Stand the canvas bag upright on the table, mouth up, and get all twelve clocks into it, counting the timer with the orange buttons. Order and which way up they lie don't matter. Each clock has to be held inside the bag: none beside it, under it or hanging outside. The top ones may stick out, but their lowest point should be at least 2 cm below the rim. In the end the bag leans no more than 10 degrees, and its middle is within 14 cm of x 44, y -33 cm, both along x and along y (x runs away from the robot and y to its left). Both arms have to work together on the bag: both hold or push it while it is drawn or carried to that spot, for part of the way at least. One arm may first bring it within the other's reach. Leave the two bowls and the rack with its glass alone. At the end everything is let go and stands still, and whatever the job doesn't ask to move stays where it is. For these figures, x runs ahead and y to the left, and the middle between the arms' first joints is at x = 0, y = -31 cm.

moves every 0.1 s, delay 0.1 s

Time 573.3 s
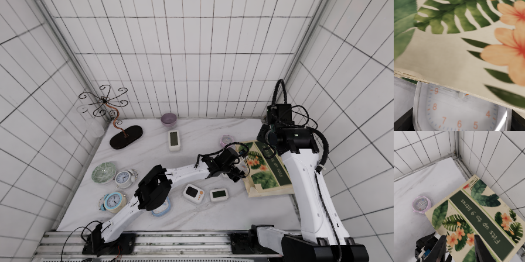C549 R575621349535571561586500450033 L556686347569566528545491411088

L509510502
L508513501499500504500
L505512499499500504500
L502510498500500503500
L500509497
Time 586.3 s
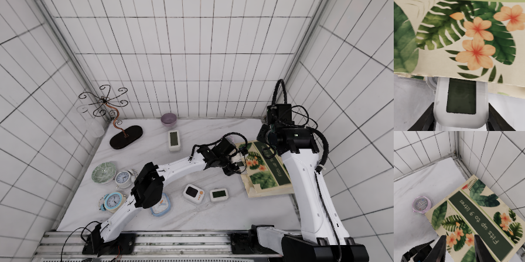C549 R575621349535571561586500450033 L551678344567573514529492405054

L502506499498500503490
L503507499498500503490
L505507499
L506507499
L505507499
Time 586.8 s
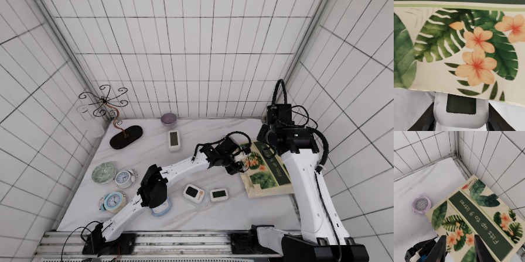C549 R575621349535571561586500450033 L554678345566574514529492405054

L503506499
L499507498499499503490
L497507498499499503490
L496507498
L496506498
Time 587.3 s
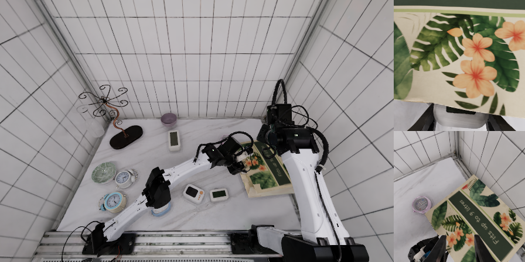C549 R575621349535571561586500450033 L556678345566574514529492405054

L496506498
L496506498
L496506498
L496506498
L496506497498500502490
L495506497498500503490
L495505497498500503490
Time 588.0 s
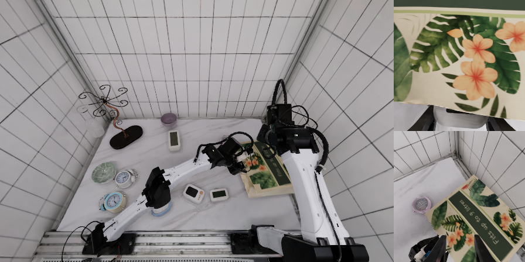C549 R575621349535571561586500450033 L556678345567573514529492405054

L496504498498500503490
L496504498498500502490
L497504498
L499505499
L499505499
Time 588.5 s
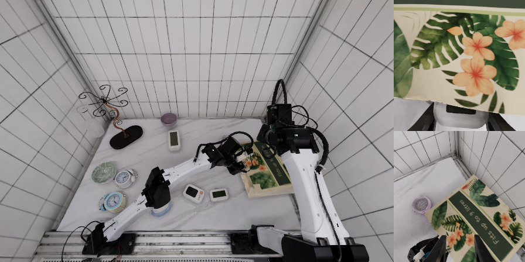C549 R575621349535571561586500450033 L555678345566574514529492405054

L499505499
L499504499
L499504499
L499504499
L499504499
L499504499
